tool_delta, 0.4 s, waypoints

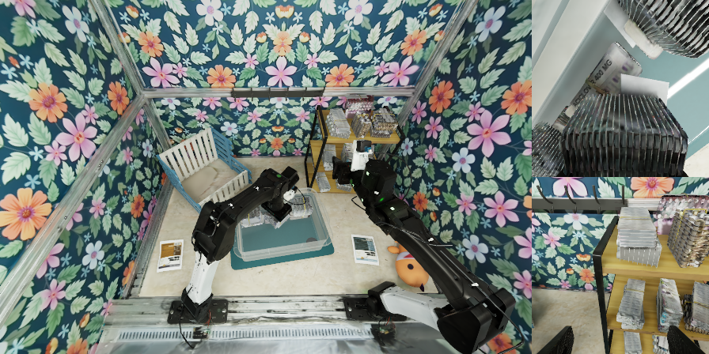R 265 522 505, -11 18 98, 99 1 11, 74. L 41 776 439, 5 100 7, 73 2 -69, 56. Camera 885, 0 77 63, 100 0 0

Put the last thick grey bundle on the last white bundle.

R530506518492490500501 L519483496494502550486
